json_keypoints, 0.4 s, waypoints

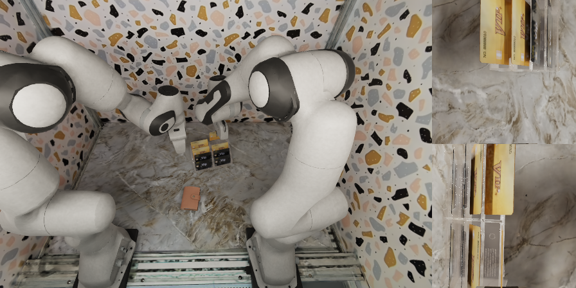R 473 -111 152, -8 -2 -100, 96 27 -9, 1. L 396 71 177, 7 1 -100, -96 -27 -7, 4. Camera -208 -72 868, 65 -3 -76, -2 -100 2
{"right": {"points": [482.6, -108.0, 271.6, 462.7, -113.6, 152.9, 482.7, -107.9, 151.1]}, "left": {"points": [387.6, 69.8, 297.1, 384.2, 68.0, 176.6, 407.3, 74.5, 178.2]}}

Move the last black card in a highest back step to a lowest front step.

{"right": {"points": [480.7, -108.1, 271.5, 461.1, -113.8, 152.8, 480.3, -108.4, 151.1]}, "left": {"points": [387.2, 71.2, 297.3, 381.4, 69.3, 176.6, 408.1, 76.8, 178.4]}}
